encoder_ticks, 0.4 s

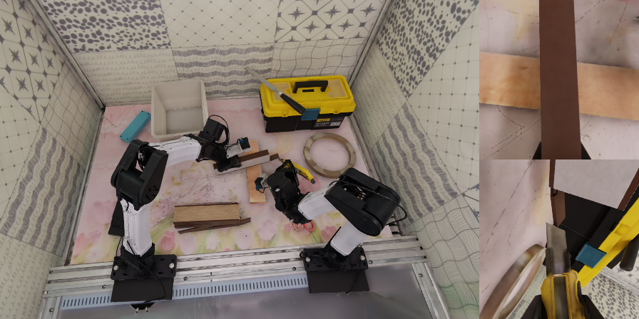R joints 45 93 20 42 56 -88, 314 -191 90, 92 -26 -30, 38 32 87, 33. L joints -31 117 74 -18 28 41, 357 -4 54, 12 -64 -76, -98 -18 0, 22. Camera -158 9 920, 52 -2 -85, -4 -100 0
2563,3105,2273,2530,2682,1050,33,1691,3375,2889,1844,2362,2519,22

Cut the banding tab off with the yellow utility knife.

2573,3094,2290,2551,2717,1064,0,1691,3375,2889,1844,2361,2517,0
